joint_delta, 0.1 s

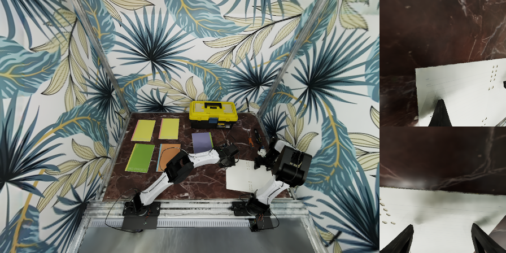R joints -29 101 61 -59 0 -24, 227 -428 19, -15 8 -99, -9 -99 -7, 79. L joints -63 141 116 -35 5 -61, 257 -229 16, 14 -48 -87, -10 -88 47, 0. Camera -137 46 906, 63 -1 -78, 0 -100 1

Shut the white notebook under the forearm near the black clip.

R515512515486492519501 L508518498460510517500
